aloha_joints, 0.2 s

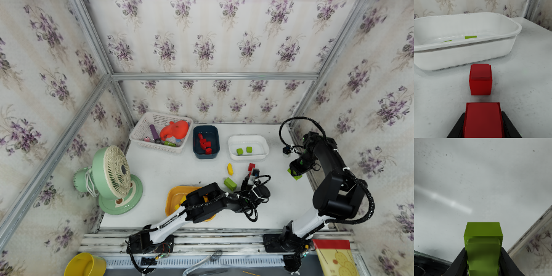R joints -19 98 82 -74 2 -44, 288 -397 125, 0 0 -100, 46 -89 0, 31. L joints -72 141 89 21 -50 -26, 314 -198 34, 91 -25 -32, -26 -96 1, 31. Camera -123 64 889, 64 -1 -77, -1 -100 1
[-1.256, 2.460, 1.556, 0.365, -0.877, -0.460, 0.35, -0.332, 1.712, 1.423, -1.298, 0.031, -0.777, 0.35]

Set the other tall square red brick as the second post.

[-1.251, 2.460, 1.544, 0.380, -0.871, -0.454, 0.00, -0.332, 1.712, 1.423, -1.298, 0.031, -0.777, 0.00]
